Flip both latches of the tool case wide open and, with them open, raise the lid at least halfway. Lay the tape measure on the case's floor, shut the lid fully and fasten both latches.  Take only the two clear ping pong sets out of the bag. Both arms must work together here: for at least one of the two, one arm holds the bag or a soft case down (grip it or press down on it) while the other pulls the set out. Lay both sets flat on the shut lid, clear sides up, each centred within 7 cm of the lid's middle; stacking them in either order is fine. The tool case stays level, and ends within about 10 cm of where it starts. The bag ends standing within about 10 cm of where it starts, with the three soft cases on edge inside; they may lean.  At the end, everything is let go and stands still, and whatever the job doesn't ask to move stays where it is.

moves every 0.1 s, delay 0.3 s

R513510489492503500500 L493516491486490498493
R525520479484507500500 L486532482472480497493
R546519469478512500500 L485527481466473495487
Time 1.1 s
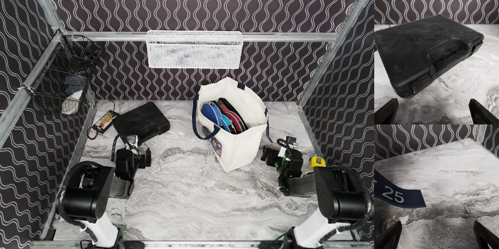C551 R602709383510543590597516481094 L449708384506541591600500494094

R559512464477515499500 L485516483465469495490
R567502465478517499495 L487507484466468495485
R568497468479517499495 L489505482466468495489
R566495472481516499495 L490504482466469495484
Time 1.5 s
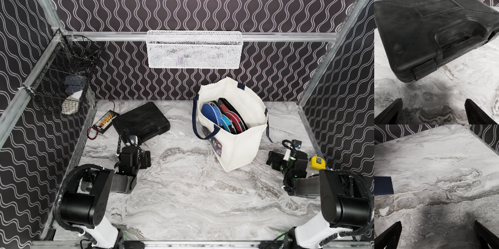C551 R612714376518556581594513470094 L448714382495559580600497508080

R564494475483515499500 L491507482465469495490
R552492484489512499500 L492508487469474496488
R541491492494509499500 L494504492474478497492
R522496497496504499500 L493502498484486499495
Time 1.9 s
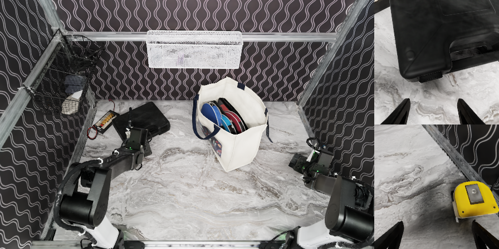C551 R635713367534569564585505448088 L448709385482578560593494536060

R510498499497501499500 L493501505491492500500
R504497501 L490504505495496501500
R504496502 L487505508496497501500
R505495503 L488504505497497501500
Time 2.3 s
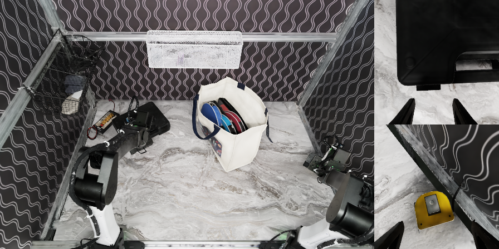C551 R647711364541572556580502440088 L448709389477588541585498552050

R505494504 L492502502498498501500
R505494503 L496501499
R503497502 L497500499
L497500499
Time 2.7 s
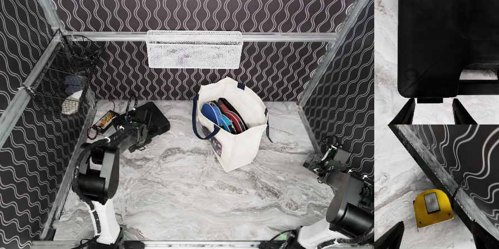C551 R647711363540573555580501440088 L446710391475589538583499555050

L497500499
L497500500
L497500500
L497500499
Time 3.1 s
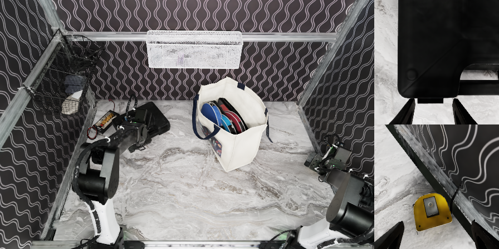C551 R648710364541573555580500440088 L446710391475589538583500555050

L497500500
L498500500
hold
hold
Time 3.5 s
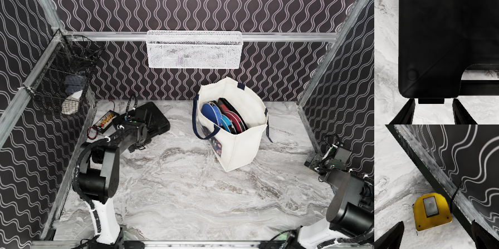C551 R648710364541573555580500440088 L445710391475590537583500556050

hold
R492504496493490505500 L499499501500500501471
R483509493486480509500 L499499501500500501471
R485505495485476510500 L499499501500500501485
R486503497486475510500 L500499501500501500492
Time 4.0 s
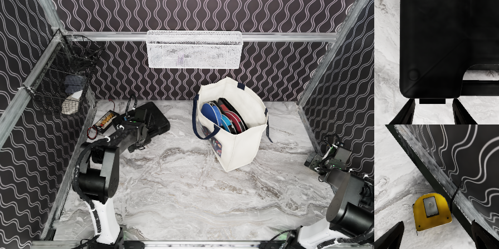C551 R648710364541573554580499440088 L445711391475590536583501556044

R492503501491482507500 L498490512515498507492
R498503506496489504500 L495480522529496513492
R499512511499494503500 L496476519540495519490
R502518516500497502500 L498470514547494522490
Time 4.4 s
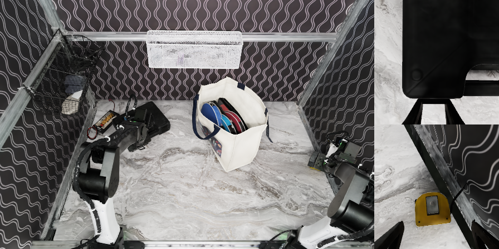C551 R649709364528581552589498455088 L445711391474590536583501556030

R502520515 L501466509549494522490
R502516515502498501500 L502462506551494521490
R501513513 L502466500547495519490
R499512512502498501500 L503469497545495518490
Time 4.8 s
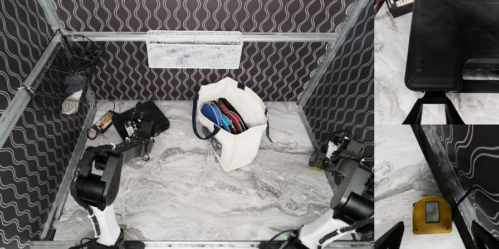C551 R650713367523584550591499460088 L445711391459570558583501556030

R498508510502498501460 L503486495533497516490
R496503508502498501460 L503503491521499513490
R496498507502498500471 L502501492513500508490
R496498506502498500483 L501499493506501504490
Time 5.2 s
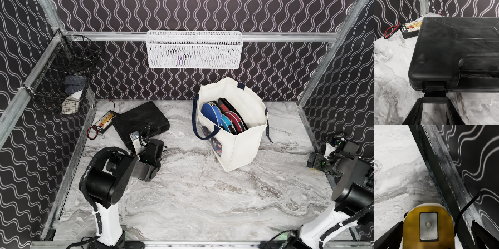C551 R651719368522584549592499460078 L445713389448540576583501556030

R492490498500498502483 L501498493502501501516
R487483491497498504483 L501499494502501500516
R486468487498498503490 L500517484485502495512
R486454486 L500536474468503490500
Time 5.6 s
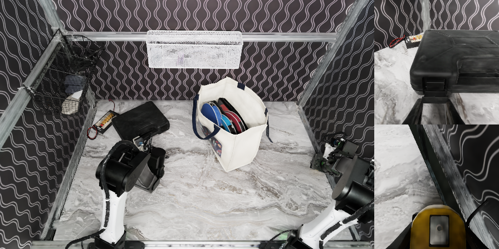C551 R651719369522585549592500460057 L446714388444524579582501557032

R493448494504498499490 L502531471458503482500
R498451500506499497490 L505520473456502476500
R498469500505499499490 L505510477457500473500
R495484499 L507508475456500472500
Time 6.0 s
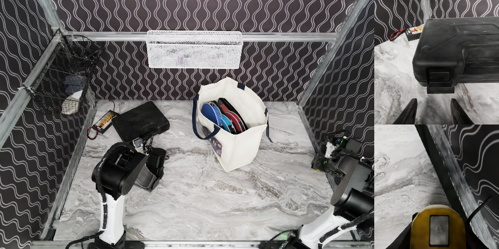C551 R649712366520586546592500460057 L446717385446537576583507556045

R495491499 L508507475457501472500
R496491500 L508504476459501473500
R497490501503499500490 L506500483468500477500
R497489501503499500490 L505501490474500481500
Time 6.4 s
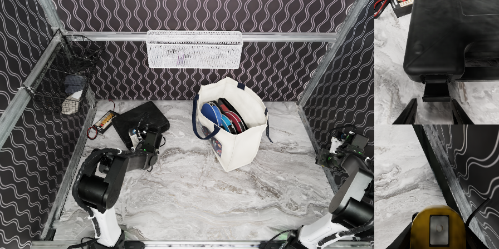C551 R649705366521585549592500460057 L446715387459570558584505554045

R498490501503499500490 L502508494483500487500
R499492501 L499508500490500493500
R500496501 L500507498494500496500
L502503498496500497500
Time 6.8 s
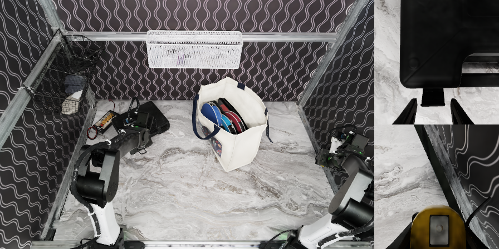C551 R648704366521585549592500461057 L446711389473587541584501555045

L504501496497501497500
L503501496497501497500
L503501496498501497500
L503501496498501497500
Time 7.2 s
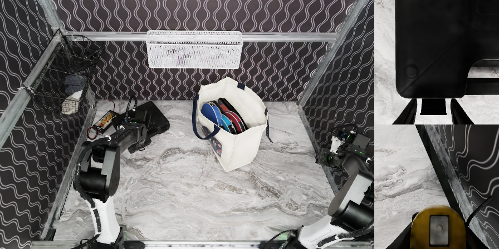C551 R648703366520584551592501461057 L445713390476591535583501556045

L502500496498500498500
L501500497
hold
hold
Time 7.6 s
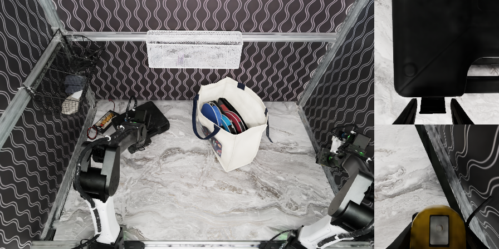C551 R648703366520584551592501461057 L446713390477591534583500555045

hold
hold
R480501494497489499490 L500499501501500500476
R460501488495478499490 L500499501501500500476
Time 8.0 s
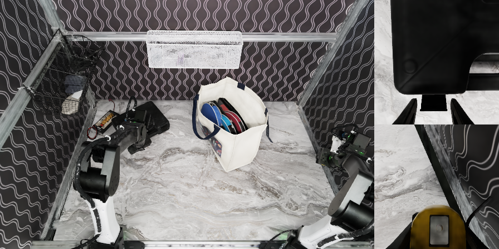C551 R648702366520584551592501461057 L446713389478592532584501555045

R433499481495466499490 L500499501501500500487
R411502475494458501490 L500499501501500500492
R403506472494454502490 L499494507512498505492
R404507471495454503490 L497488513524497511492
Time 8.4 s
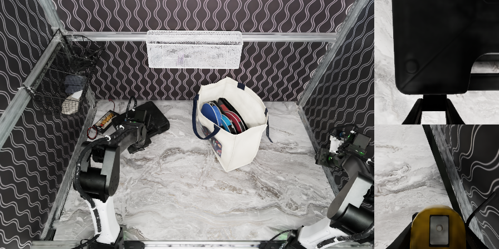C551 R644700365517584552596498471057 L446713389478592532584501555030

R411508470496456503490 L497486511531496515490
R415509470496457503490 L497483509534495516490
R418509469495458503490 L499478508537495516490
R420509467495458502490 L499474506541494517490
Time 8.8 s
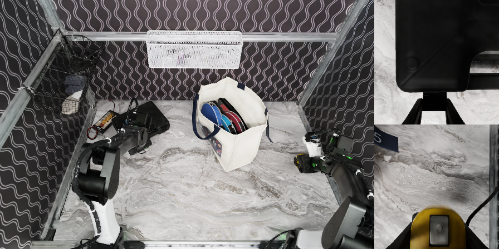C551 R617697360495584554599496515057 L446714389473588540584501555030

R424510465494459501490 L500470504544494517490
R429511464493461500490 L502465503547494517490
R433512464493462499490 L502468500545494517490
R436512464492462497490 L502471498544494516490
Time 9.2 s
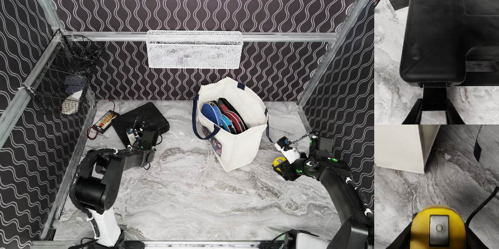C551 R592695354473584548583495556057 L446715386459568561584501554030

R433509464493460496490 L501486496532496514490
R430507465494458495490 L501502490520499512490
R436506471495462495490 L500500491513499507490
R445508475495467495490 L500498493507499504490
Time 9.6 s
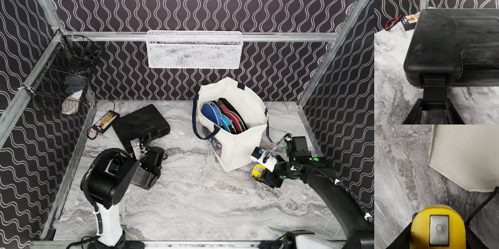C551 R570696346459586531552494585057 L446717383450541577584502554030

R450509479495470496490 L500498494504500501516
R448510480496471498490 L500498494503499501516
R435513479495466501490 L502506475486498498512
R423516477494462503490 L503516456469496495500
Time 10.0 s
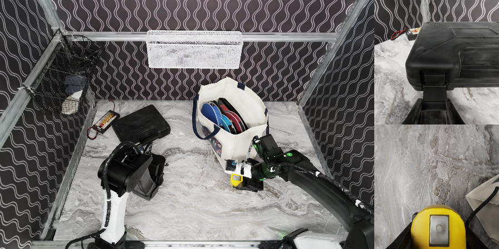C551 R548695339453588511512494599057 L446718382447527581584502554032

R417520480493463507490 L513507460465497489500
R419523483492466510490 L520501470466498485500
R437526488493475509490 L533507484462498480500
R450527492494481508490 L543509492458499477500
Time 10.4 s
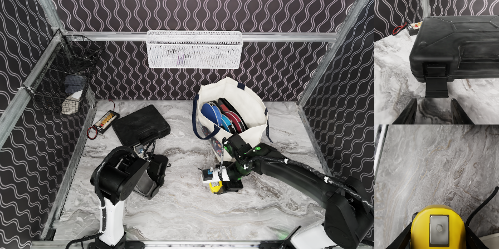C551 R526698335453588492476496597057 L449716378448536578584504555045

R472534492495489504490 L551509503456499474500
R485541492496495502490 L554512505455499474500
R498540488494498499490 L545516507459500479500
R505540483492498496490 L534513509465500483500
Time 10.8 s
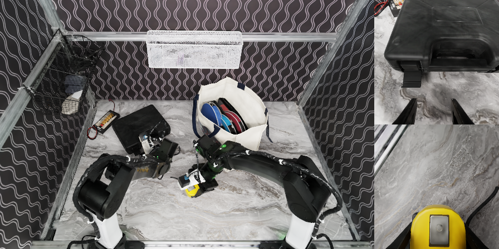C551 R506705335450584477453496588057 L462710383460563566584498554045

R507531482491498496490 L516508516478499491500
R506523483492498496490 L506503524488499496500
R506517483493498497490 L496505519493499499500
R505515483493498497490 L492506516495500500500
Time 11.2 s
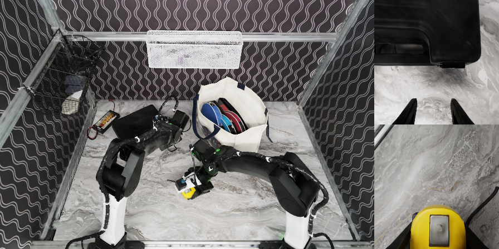C551 R503713336450583477451495587057 L479709396478586546584493553045

R506515483492498497490 L489509510496500501500
R506516482492498497490 L489509509496500501500
R506514484493499497490 L492508505496500501500
R504510488495499497490 L496507501496501501500
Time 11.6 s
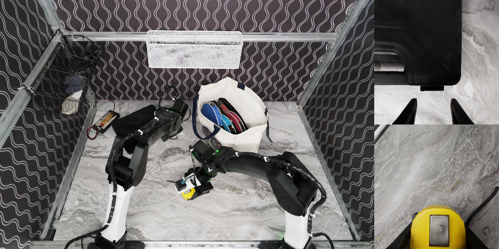C551 R503715336450583476451495587057 L479708405481588543583492555045

R502503494497500499490 L497505498497501501500
R500500498 L496504498
L496504498
L496504498
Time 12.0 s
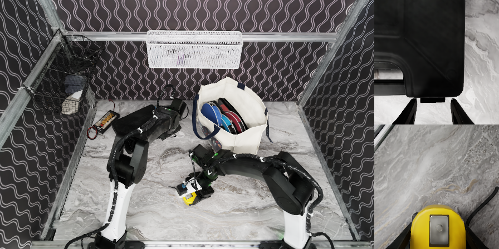C551 R505718332452583471450501587057 L478710407480589541583492555045

L497504498
L497503498
L498502499
hold
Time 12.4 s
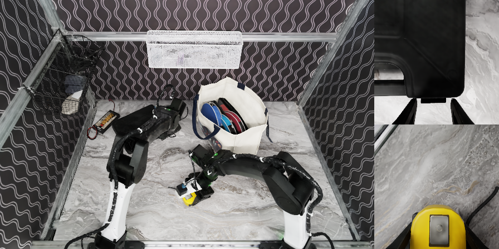C551 R504718331452582470450502586057 L478710407481589541583493555045

hold
hold
R501500501500500500523 L501500500500499500476
R501500501500500500523 L501500500500499500476
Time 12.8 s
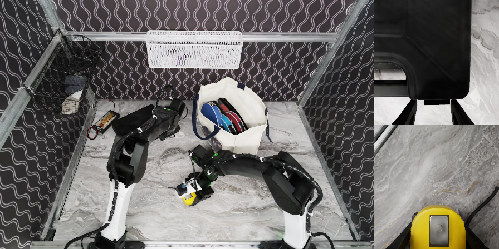C551 R504718331452582470450502587057 L477711406480590539583494555045

R501500501500500500518 L500500500500499500487
L499500499500500501491
L499500499500500501491
L499500499500500501491
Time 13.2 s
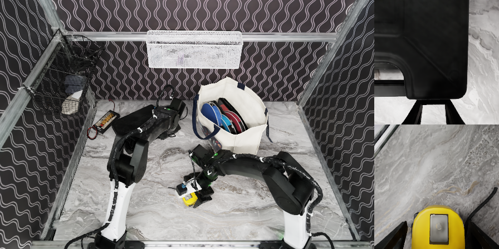C551 R504718331452582470450502587079 L477711407480590539583494555031

R507486498499499497500
R514471496497499495500
R513460504499503497500 L499492509514497506490
R509453512503506500500 L498483519528495512490
R512454515507516501492 L498479516539494517490
R515458515509524499492 L499475513545494520490
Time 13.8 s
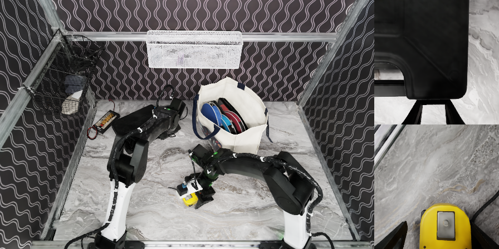C551 R506716330455583467450507586079 L477711407480590540583494555031

R521466510507526497490 L502473508546495520490
R523474508504525496494 L503471506546495519490
R527475509502526495488 L503474501542496518490
R533473510500529495491 L503476496540496517490
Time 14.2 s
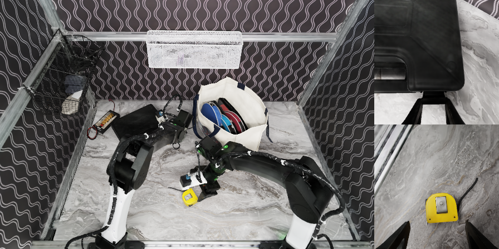C551 R510703332451584476462504592070 L478712406464570562584494554031

R538469509498530494488 L502489495529498514490
R540468506497530494492 L500503493518499512490
R549461506496535494482 L500501494511499506490
R557453506496541494486 L500500495506499503490
